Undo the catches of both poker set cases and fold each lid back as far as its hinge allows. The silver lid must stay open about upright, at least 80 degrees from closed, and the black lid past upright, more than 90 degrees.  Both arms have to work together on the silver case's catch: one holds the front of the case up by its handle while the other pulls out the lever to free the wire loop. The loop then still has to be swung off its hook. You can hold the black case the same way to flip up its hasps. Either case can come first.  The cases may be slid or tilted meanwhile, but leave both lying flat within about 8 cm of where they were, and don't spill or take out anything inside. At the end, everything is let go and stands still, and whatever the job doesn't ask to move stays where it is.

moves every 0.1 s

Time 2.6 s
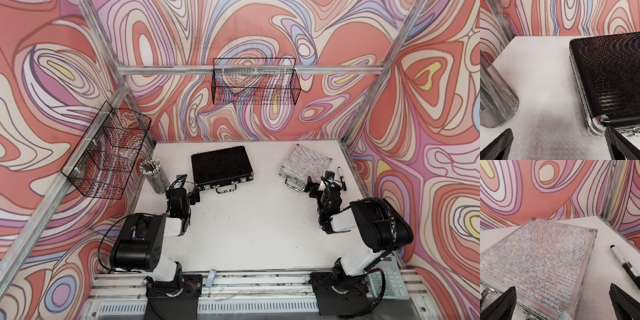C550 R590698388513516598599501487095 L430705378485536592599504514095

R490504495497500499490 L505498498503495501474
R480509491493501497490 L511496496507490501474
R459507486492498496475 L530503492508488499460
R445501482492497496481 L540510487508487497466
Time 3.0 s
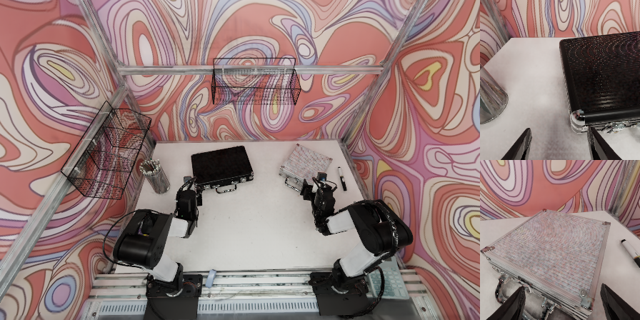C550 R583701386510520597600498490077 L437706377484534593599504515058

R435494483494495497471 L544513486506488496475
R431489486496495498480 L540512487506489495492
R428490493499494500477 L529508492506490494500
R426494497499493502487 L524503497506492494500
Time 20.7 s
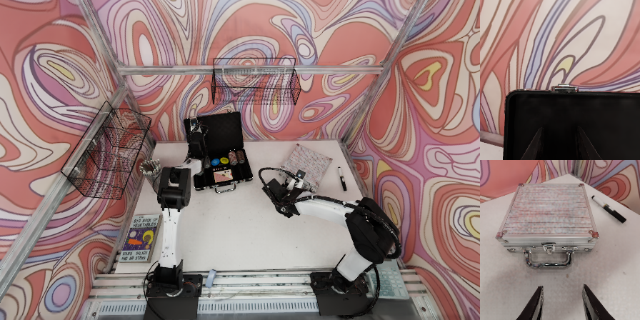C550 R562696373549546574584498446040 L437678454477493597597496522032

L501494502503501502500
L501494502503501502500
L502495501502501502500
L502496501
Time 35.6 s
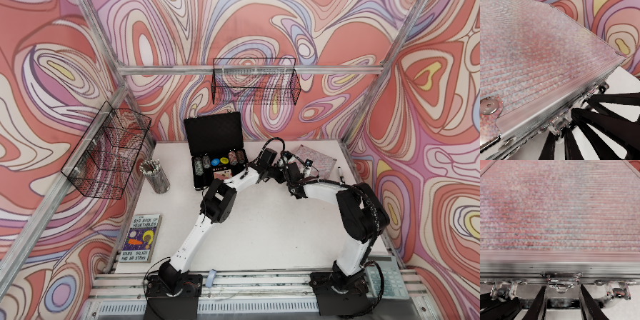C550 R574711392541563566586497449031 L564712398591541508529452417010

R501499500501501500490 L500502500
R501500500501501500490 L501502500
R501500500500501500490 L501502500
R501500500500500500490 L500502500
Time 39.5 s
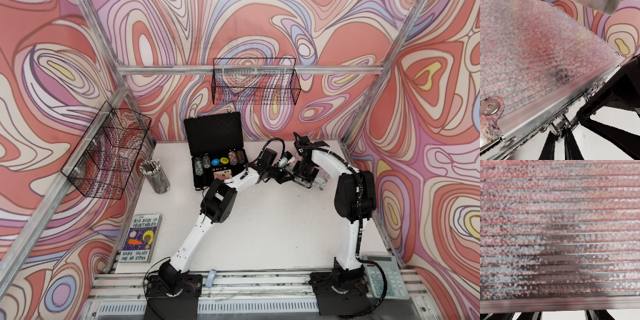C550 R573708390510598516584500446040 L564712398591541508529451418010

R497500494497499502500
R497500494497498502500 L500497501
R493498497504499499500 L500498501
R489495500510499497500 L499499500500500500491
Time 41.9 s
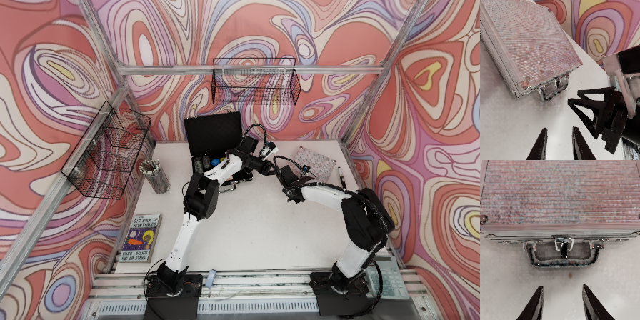C550 R566710379535574557585499448040 L541695395591542497526438426026

L432495492493497514500
L438499492493497513500
L449504494495497513500
L458505497498497512500
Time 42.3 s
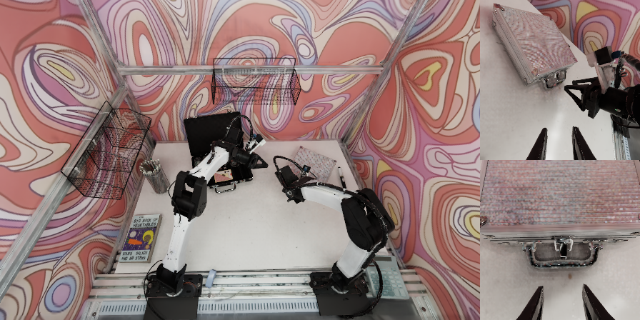C550 R566710379536574557585500448040 L527686397591542498527439426026

L469512497497497512500
L477516496496498511500
L481517495496497511500
L482517496496497511500
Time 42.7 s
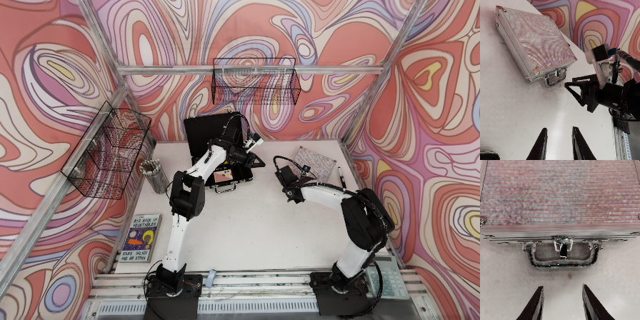C550 R566710379536574557585499448040 L525685397591542498526440425026

L482518497495496511500
L482518497495496511500
L483517497495496511500
L485516498496496510500
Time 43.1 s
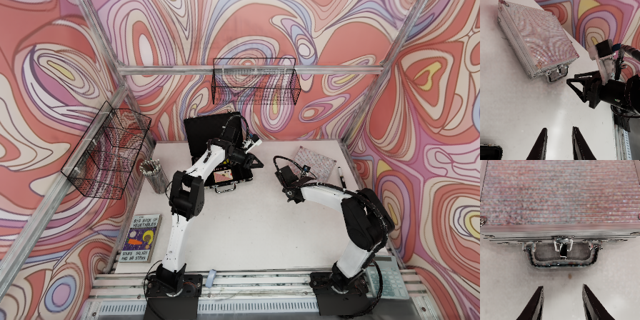C550 R566710379536574557585499448040 L523686397590544498528440425026

L489513497496497508500
L493509497497498506500
L497507497498499504500
L499505498
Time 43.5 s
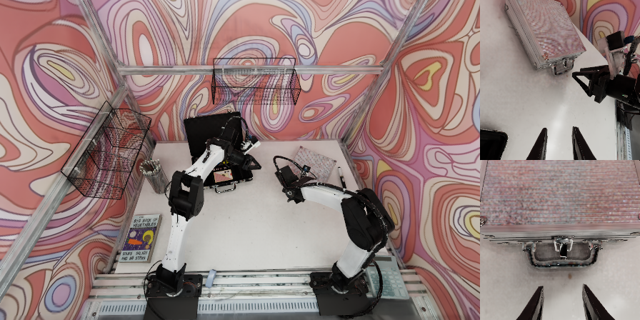C550 R566710379536574557585499448040 L520689396586550499534440427026

L500502499
hold
hold
hold
R502506498492499504500
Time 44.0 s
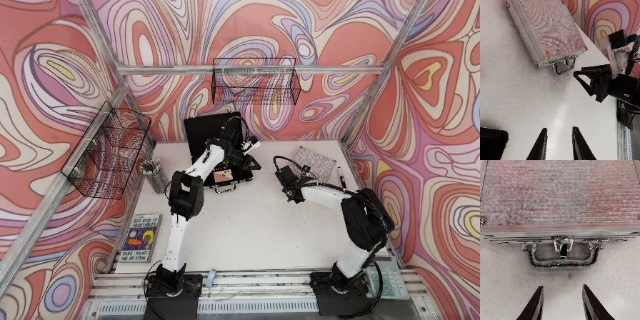C550 R566710379536574557585499448040 L520689396586551499535440428026

R503512497485498508500
R504513500481498511500
R505512505481498512500
R503512506482497511500
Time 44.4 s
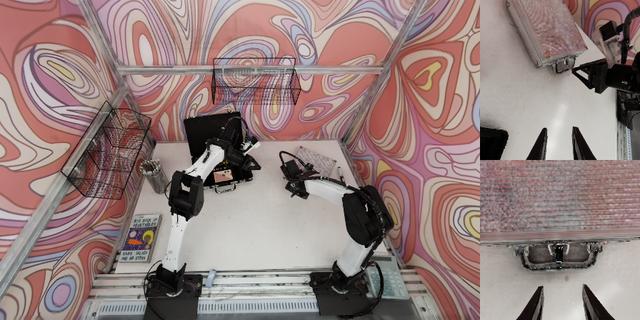C550 R569712380531582549585500447040 L520689396586551499535440428026

R501513505483496510500
R501512505485496509500
R502511507487497508500
R503510509489497507500
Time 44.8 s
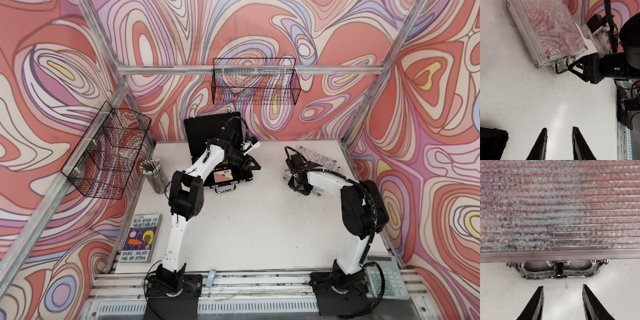C550 R571715383523590537585500447040 L520689396586551499535440428026

R503510511491498506500
R503510511494498504500
R502510510496498503500
R501509507497498502500
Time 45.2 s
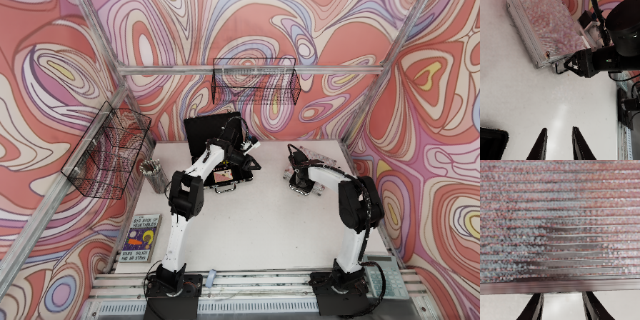C550 R573717386521592533585499447040 L520689396586551499535440428026

R500507506498498502500
R499504506498498502500
R499503506
R498503505499499503495
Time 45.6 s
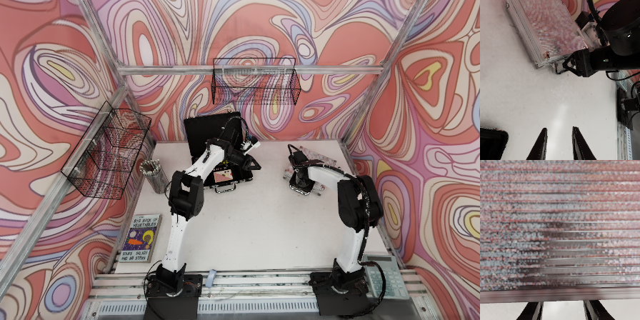C550 R573718386521592533586499448040 L520689396586551499534440428026

R498503504499499503495
R498503504499499502492
R498503504499499502492
R498502504499500502492
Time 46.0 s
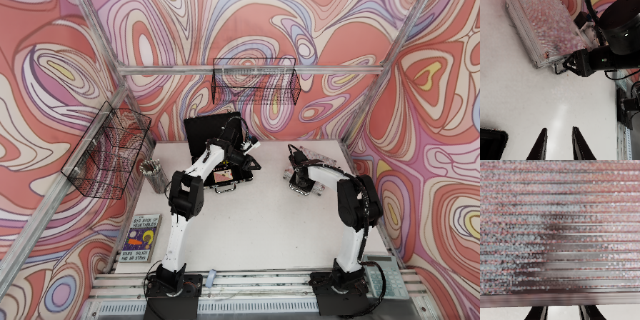C550 R573718387520592532586499449030 L520689396586551499534440428026

R499501503499500502492
R499500501500500501492
R500500499500500500492
R499500500500500500492
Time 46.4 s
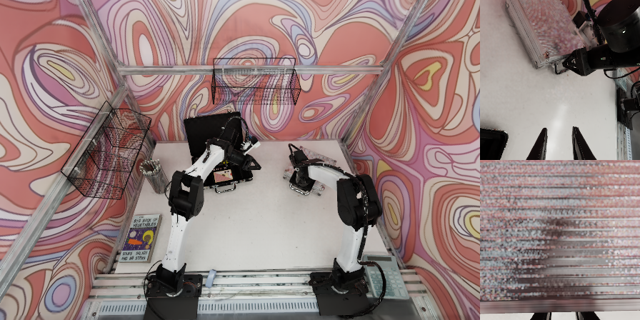C550 R573718387519593532586500449023 L520689396586551499534440428026

R499500500500500500495
R499500500500500500495
R499498494496500502506
R498497489491500503500
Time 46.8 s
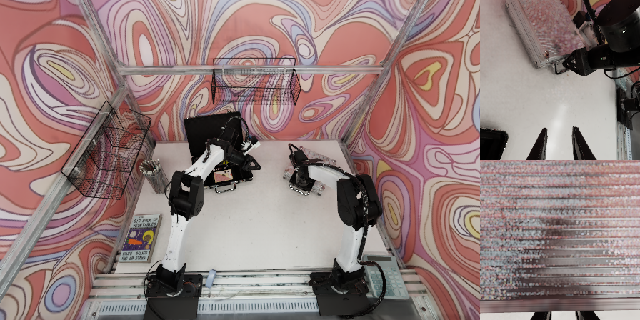C550 R573718387519593531586500449023 L520689396586551499534440428026

R498494491491500504500
R499493495492500504500
R500494498495500503500
R500495501498500502500
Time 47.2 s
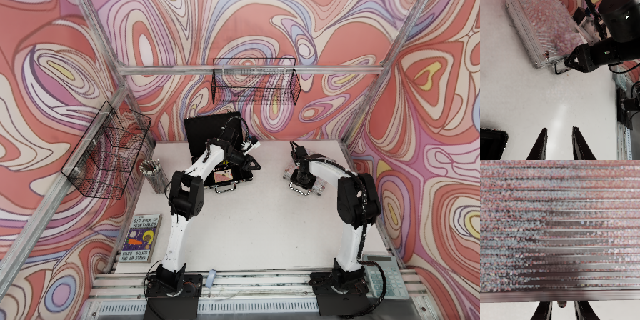C550 R572716387515595526586500449023 L520689396586551499534440428026

R499498500
R499499500
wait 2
R499495505505500498500
R499491510510500495500
R500490512515500493500
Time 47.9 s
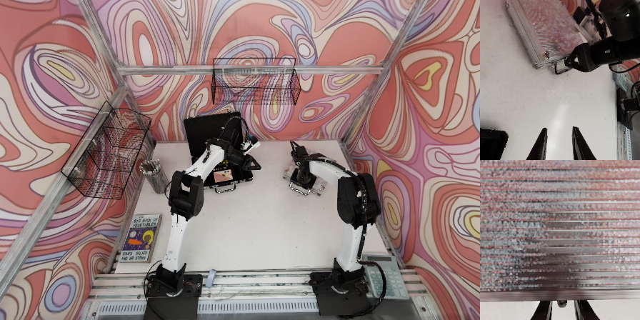C550 R572716387516595526586500449023 L520689396586551499534440428026

R502488514520501490500
R502485514523501489500
R503482514524501488500
R502480514524502488500
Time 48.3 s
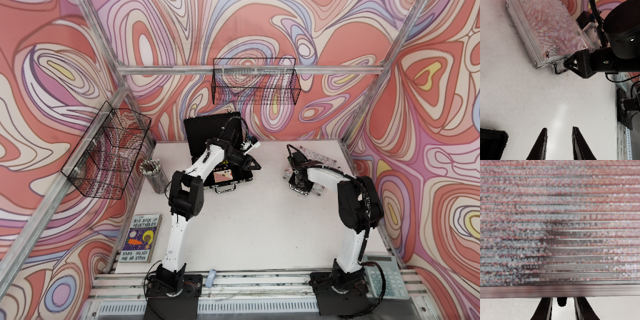C550 R573717387523590538586500449023 L520689396586551499534440428026

R502479515525502488500
R502476517528502488500
R502473520531503487500
R502468522537504487500
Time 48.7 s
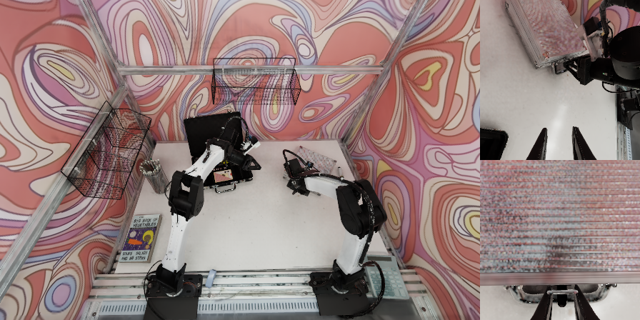C550 R573717388531581550586499449023 L520689396586551499534440428026

R501464524542505486500
R500460522548507486500
R498456521552508487500
R498459517550507489500
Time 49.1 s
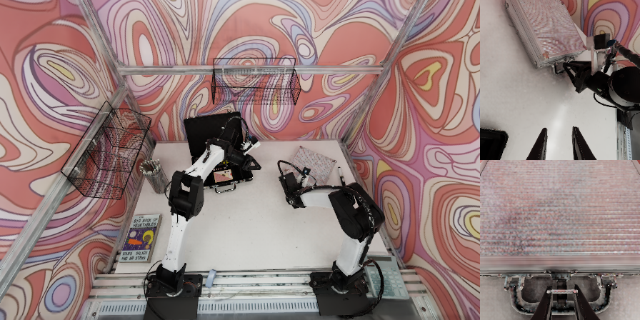C550 R573717388542558570586499449023 L520689396586551499534440428026

R498463513548507490500
R499475509538505491500
R499485503529503491500
R500492500518501492500
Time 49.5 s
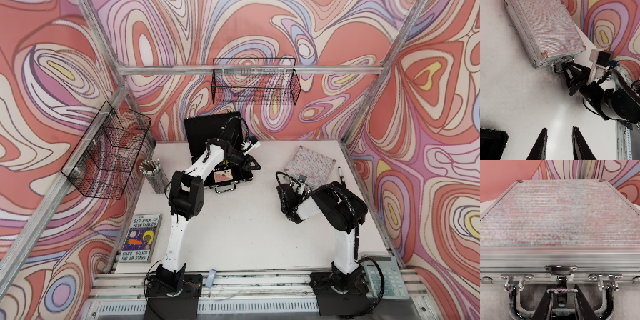C550 R574718390549527583586499449023 L520689396586551499534440428026

R500498496508500493500
R499497496503499495500
R499496495502500497500
R499497495501500497500
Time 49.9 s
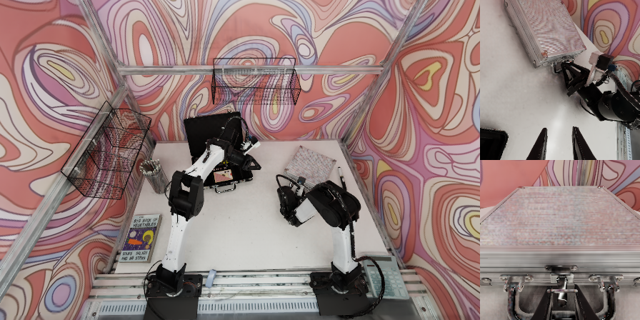C550 R574718390550523584586498449023 L520689396586551499534440428026

R499497495
R499497496
R499497496
R500497496
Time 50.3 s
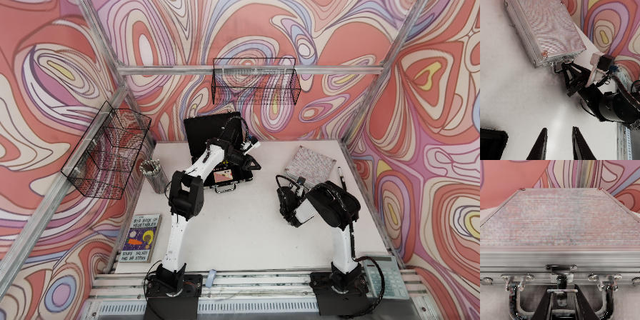C550 R573717389550521584586498449023 L520689396586551499534440428026

R500499497
R500500497
R501501498
R501502498
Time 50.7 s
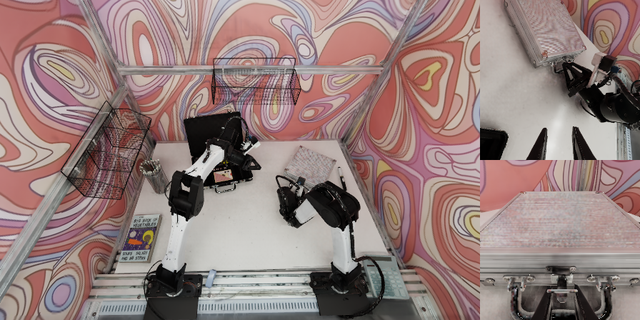C550 R573716389550520584586497449023 L520689396586551499534440428026

R501502498
R501502498
R501502498
R501502498
R501502498
R501502498
R501502498
R501502499
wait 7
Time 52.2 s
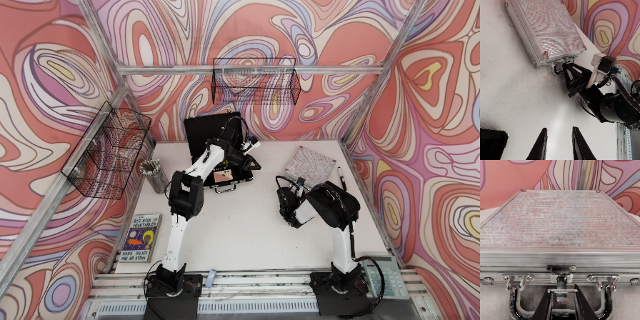C550 R573717389550520584586497449023 L520689396586551499534440428026

hold
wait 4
R500500500500500500514
R500500500500500501514
R500498501502500501509
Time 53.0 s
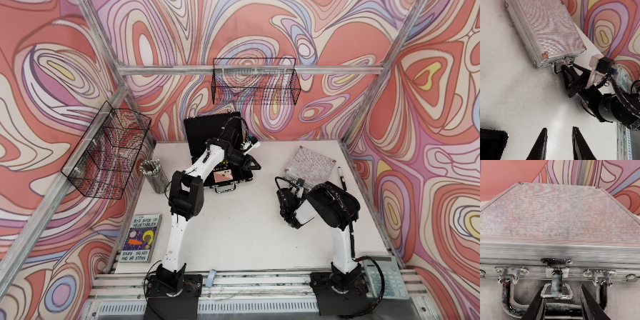C550 R574719388551522583586492450036 L520689396586551499534440428026

R497493505505500503500
R497493505504500503500
R497493505504500503500
R498487506509501503500
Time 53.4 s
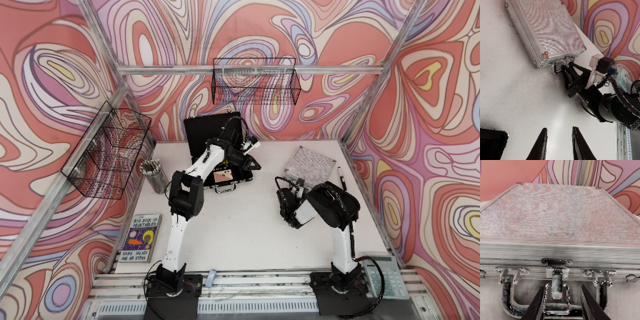C550 R574718388551522583586493450036 L520689396586551499534440428026

R498480508513502503500
R499481508512502501500
R501487506508502499500
R504495506503502497495
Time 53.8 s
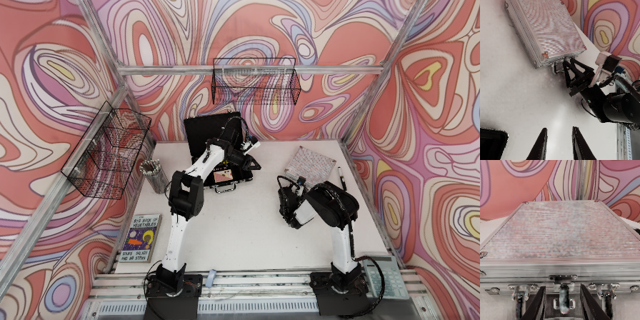C550 R573713390551514585586500449035 L520689396586551499534440428026

R506499507501501497495
R507501507500501498493
R507502506499501498500
R505502506
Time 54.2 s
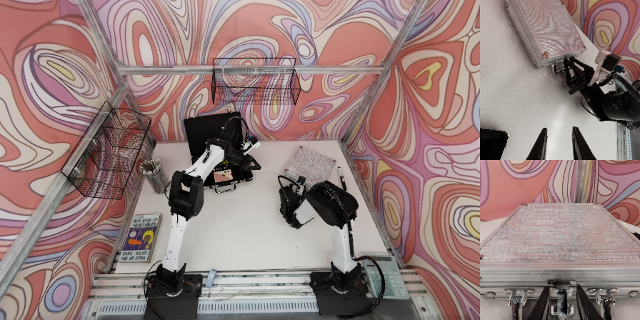C550 R574713390551513585586498448028 L520689396586551499534440428026

R502502505
R501502505
R501503504
R501503504
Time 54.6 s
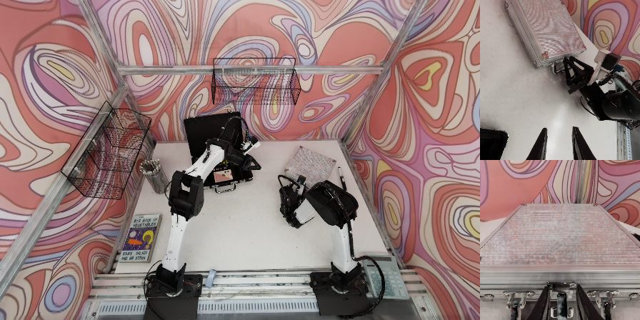C550 R575713391552513585585497448028 L520689396586551499534440428026

R501502503
R500501502
hold
hold
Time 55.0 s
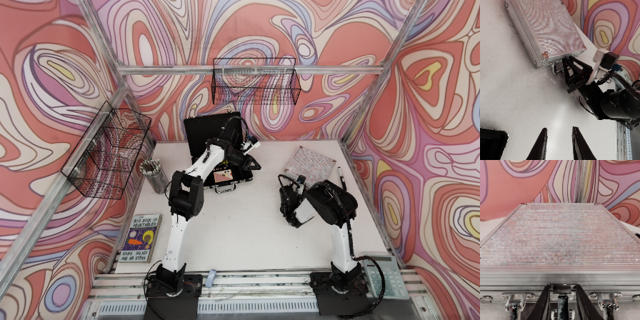C550 R575713392552514585586497448028 L520689396586551499534440428026

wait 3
R500500500500501500495
R500500500500501500495
R500500500500500500493
R501500500500500500493
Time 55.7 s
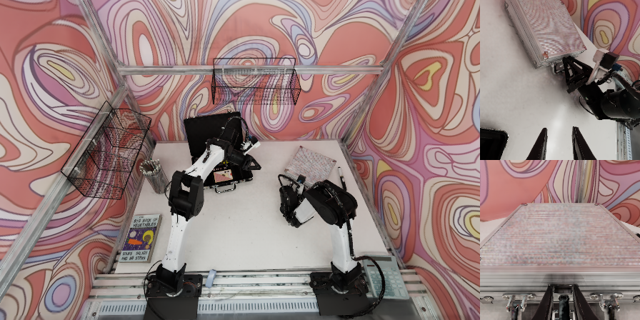C550 R575713392552513585585497448020 L520689396586551499534440428026

R501501499500500500493
R500501500500500500493
R499500500500500500493
R499500500500500500495
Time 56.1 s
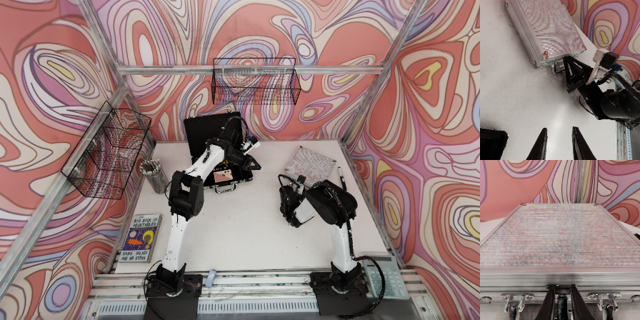C550 R575713392552513584585497448018 L520689396586551499534440428026

R499501500500500500495
R501499497494499498506
R502498493488499496500
R504485494485499496500
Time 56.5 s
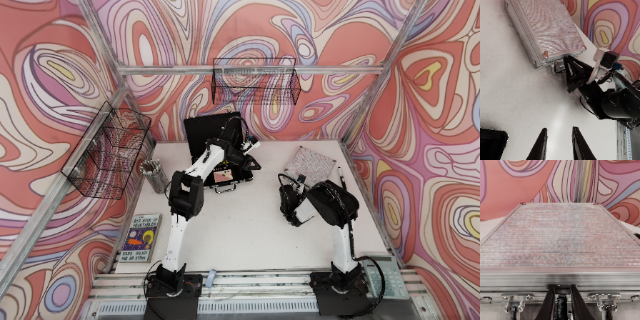C550 R575712392552516584585496448018 L520689396586551499534440428026

R505474494484498496500
R506463497485498497500
R508457500487499498500
R510453505490500500500
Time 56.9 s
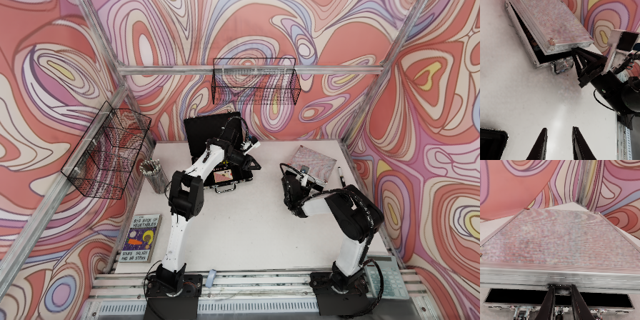C550 R576702393549526583587492451018 L520689396586551499534440428026

R511450509492501501500
R514448515494501502500
R516446519496501503500
R519447523498501504500
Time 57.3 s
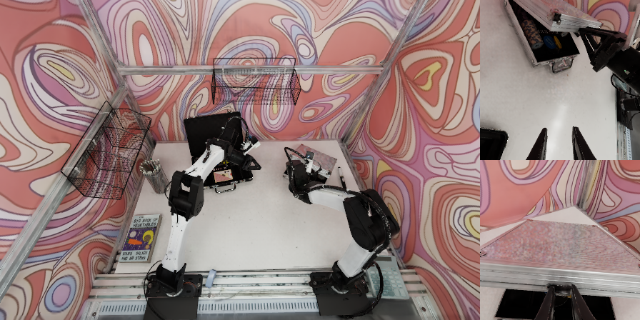C550 R578690399548534581587491452018 L520689396586551499534440428026

R521448524499501504500
R524450528499501504500
R525453530499502504500
R527459533499502503500
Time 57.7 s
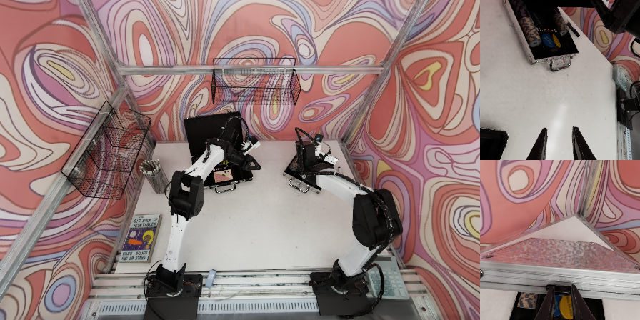C550 R584678408546538580588495452018 L520689396586551499534440428026

R527467535498502503500
R527476536497501502500
R527482537497500502500
R527489537496499501500
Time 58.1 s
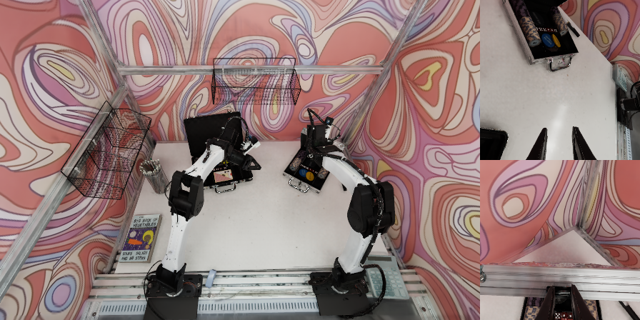C550 R593667421548539579586499449018 L520689396586551499534440428026

R526495537495499501500
R524499535495499500500
R522503533496498500500
R517506527496498500500
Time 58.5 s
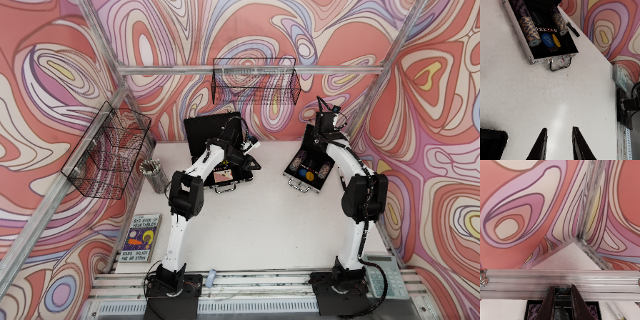C550 R603663435548539578585500447018 L520689396586551499534440428026

R514508523496498500500
R510509517497498499500
R507509513497498499500
R505509508497499499500
